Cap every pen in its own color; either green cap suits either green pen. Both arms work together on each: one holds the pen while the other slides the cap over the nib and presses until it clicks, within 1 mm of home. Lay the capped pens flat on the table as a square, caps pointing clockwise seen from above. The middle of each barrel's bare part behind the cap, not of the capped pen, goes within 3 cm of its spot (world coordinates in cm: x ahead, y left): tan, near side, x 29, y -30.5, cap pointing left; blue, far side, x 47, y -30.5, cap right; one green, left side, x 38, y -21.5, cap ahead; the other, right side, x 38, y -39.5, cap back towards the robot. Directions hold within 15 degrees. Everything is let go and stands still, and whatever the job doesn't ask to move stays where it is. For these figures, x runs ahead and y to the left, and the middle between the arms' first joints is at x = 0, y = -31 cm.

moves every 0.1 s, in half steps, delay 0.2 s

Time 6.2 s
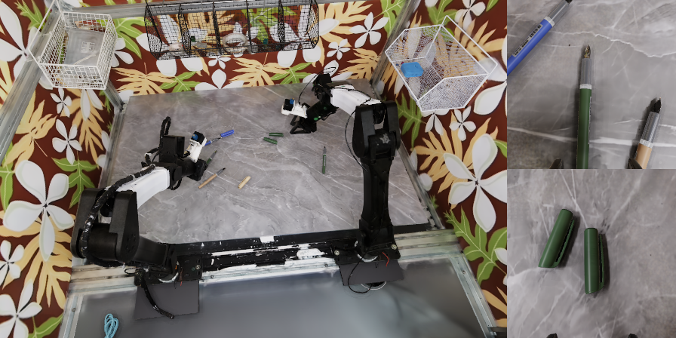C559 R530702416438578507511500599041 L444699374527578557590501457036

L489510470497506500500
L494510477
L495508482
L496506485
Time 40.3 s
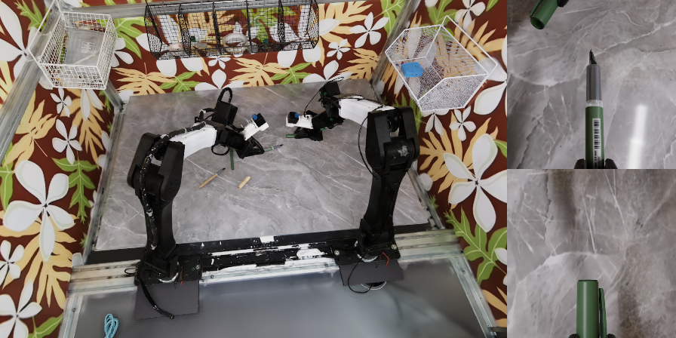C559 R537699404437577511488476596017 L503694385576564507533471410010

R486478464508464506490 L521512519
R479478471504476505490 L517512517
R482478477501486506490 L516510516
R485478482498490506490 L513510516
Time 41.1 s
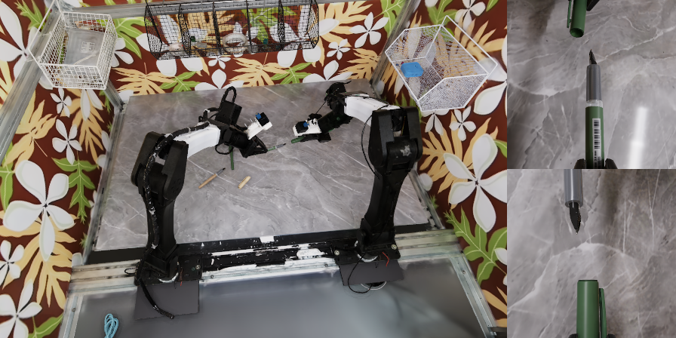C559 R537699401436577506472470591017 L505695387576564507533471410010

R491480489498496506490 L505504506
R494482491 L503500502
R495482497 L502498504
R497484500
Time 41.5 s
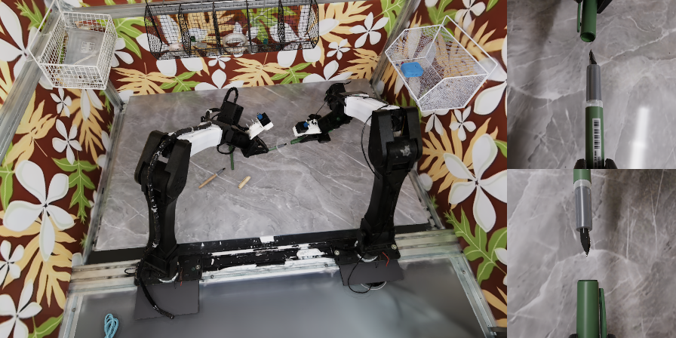C559 R536698399434575503471471591017 L506696388576564508533472410010

R499488504
R500494503
hold
hold
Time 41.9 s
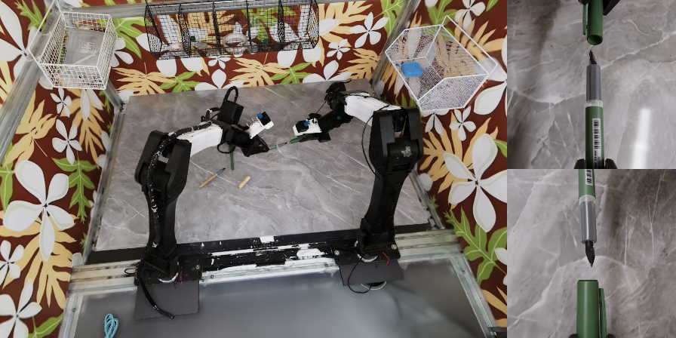C559 R536696399434575503471470591017 L506696388576564508533472410010

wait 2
R495504504500496497490
R491504506500492497490
R491504506500492497490
R496514502498496496490
R502528494492498497490
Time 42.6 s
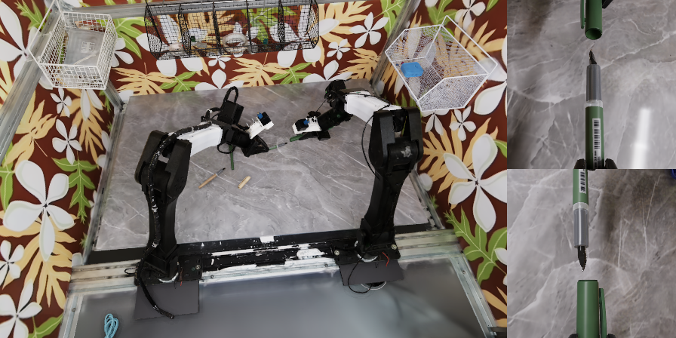C559 R534693401433574505468466589017 L506696388576564508533472410010

R503530492491500496490
R503530492491500496490
R503530492491500496490
R503530495491500496490
R503524495492500497490
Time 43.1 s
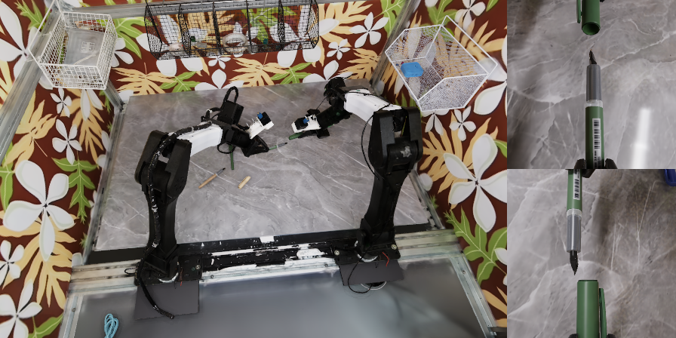C559 R534694401433575503468468589017 L506696388576564508533472410010

R502514497
hold
hold
hold
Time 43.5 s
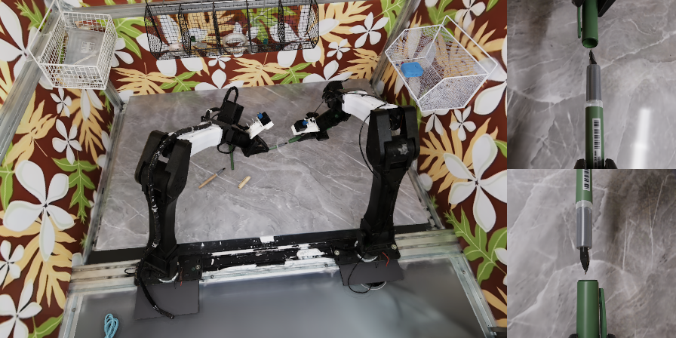C559 R534696400434575501468470590017 L506696388576564508533472410010

R497498498
R492498497501498498490 L500500497
R487498494501496498490
R487498494
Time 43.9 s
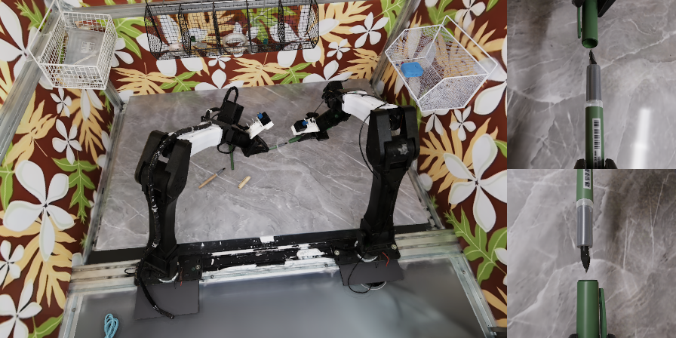C559 R534697400434576501467471590017 L506696388576564508533472410010

R475496490
R462496488
R447496482
R440494480
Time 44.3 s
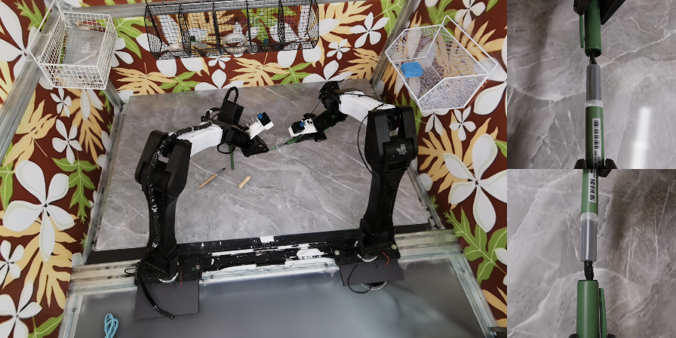C559 R530697398435576498464471589017 L506696388576565508533472410010

R441486476504500505490 L517482504509506491492
R447478475502496511490 L529470508514510488492
R456476479502494511490 L530468509515510486492
R462474478501490516490 L536460511519512484492
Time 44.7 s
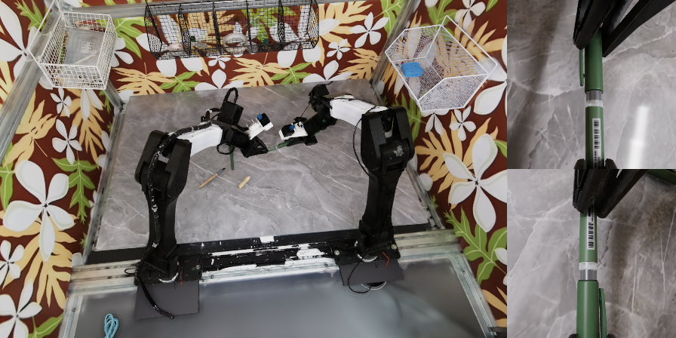C559 R522698395435576498466473590017 L505697388575565507534470411010

R456470472500488517490 L542452513521512480492
R453468470499486519490 L545448512524514480492
R453468470499486519490 L545448512524514480492
R453468470499488519490 L545448512524514480492
R451468468499486519490 L547448513524514480492
R451468468499486519490 L547448513524514480492
R456470472500488517490 L542452513521514480492
R461472475501490516490 L539456510520512482492
R466474479502490514490 L535460510519512484492
R471476482502492514490 L530464509518510485492
R474478484502494511490 L528468509515510486492
R478478487503494509490 L526470508514508488492
R476478486503494509490 L526468508514510488492
R476478486503494509490 L526468508514508488492
R476478486503494509490 L526468508514510488492
R476478486503494509490 L526468508514510488492
R476478486503494509490 L526468508514508488492
R478478487503494509490 L526470508514508488492
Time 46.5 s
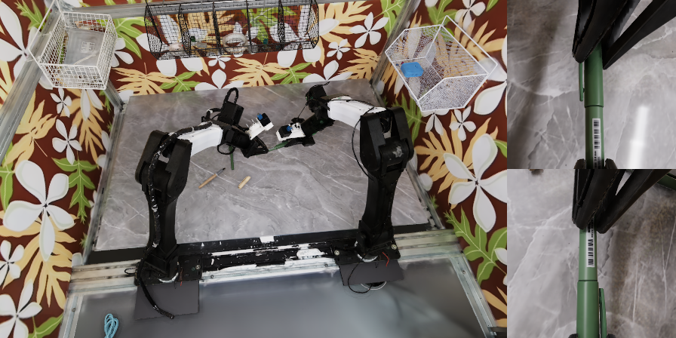C559 R522698395435576498466473590017 L505697388575565507534471411010

R476480488502494511490 L526470508514508488492
R475482487500492510490 L524472507512508489492
R475482487500492510490 L524472507512508489492
R475482487499492512490 L524472507512508489492
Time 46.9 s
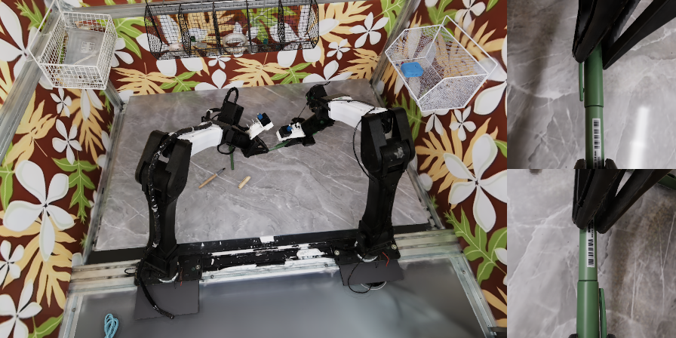C559 R522697395435576499466472590017 L506697388576565507534471410010

R490488498503498507490 L512484504507504493529
R504494508504500501490 L499494502501502498529
R504494508 L494490501500502500522
R516492516506504499490 L477494501494496505500
R517492517506506499490 L462478503493494507500
R519492518506506499490 L448464501491494509500
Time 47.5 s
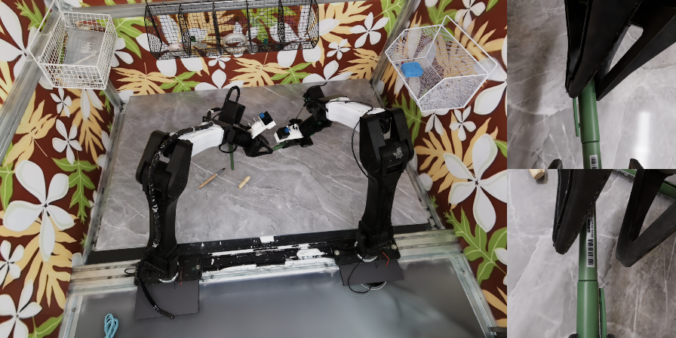C559 R520697393434575497464472589017 L508694388579561507529474408037

R519494515503514500490 L429454494494492508500
R518494513502520501490 L414448487497488508500
R512494501499538502490 L406464471500486510500
R510494500497556505490 L406494454499484512500
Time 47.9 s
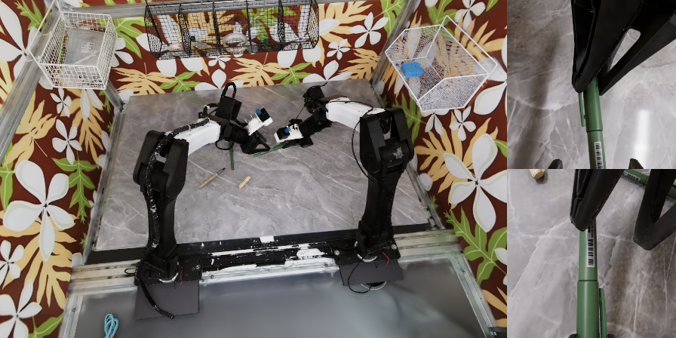C559 R520698392434575498465472590017 L503688390579561509530474408037

R507492500495574507490 L406524446495482514500
R499490509497582508490 L407536452497480515500
R496488517499590509490 L405534461502478514500
R496486524498594510490 L405528465507478515500
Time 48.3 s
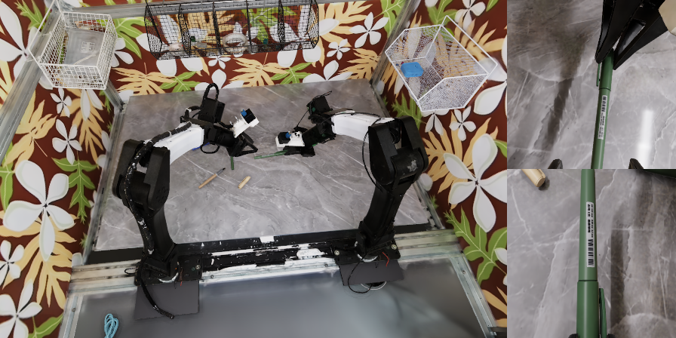C559 R521699384435575512494480598017 L490688381577562514536476410037

R501484527498600510490 L405526465509476516500
R502482528496602512490 L406526466509476516500
R506482526498604513490 L406530464509476516500
R509482526498604513490 L406532464509478516500
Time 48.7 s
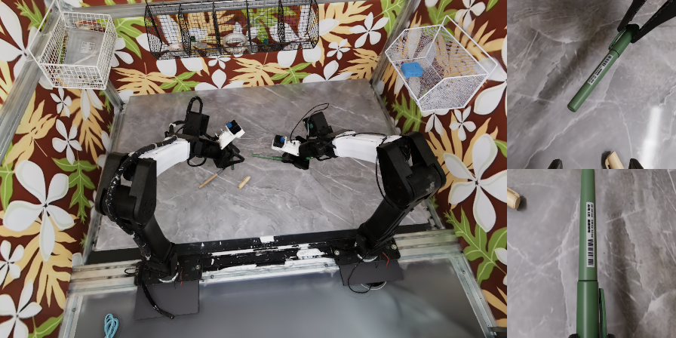C559 R519701380442577528527485595017 L480691376574563522543480412037

R513484524498606513490 L405534461506478516500
R516482523500606514490 L408534460506478516500
R518484520501606513490 L408536458506478516500
R520486517501604513490 L409538456506478516500
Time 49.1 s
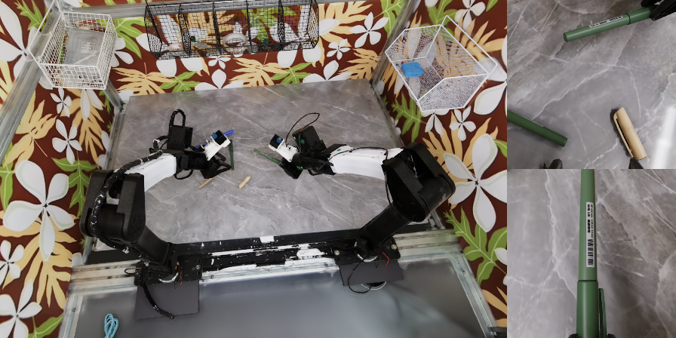C559 R517702375459579546567492574017 L467694370570564533551488415037

R524490514501602513490 L409538456504478515500
R525494513499598512490 L412538455502478514500
R523504516500594510490 L417538454502480514500
R520516517501590508490 L424538452501482513500
